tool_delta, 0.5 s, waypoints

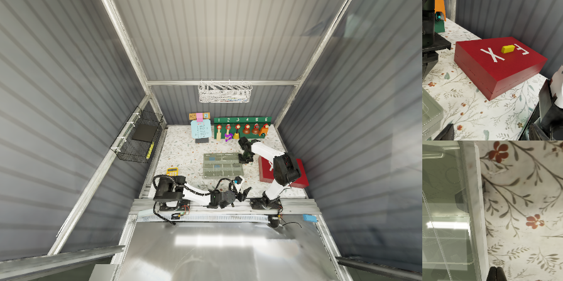R 232 839 423, -5 100 -2, 100 5 0, 0. L 194 732 226, 81 18 56, 59 -27 -76, 63. Camera 897, -1 79 61, 100 2 0

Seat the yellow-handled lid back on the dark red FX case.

R500493501502500501500 L500500500500500500499
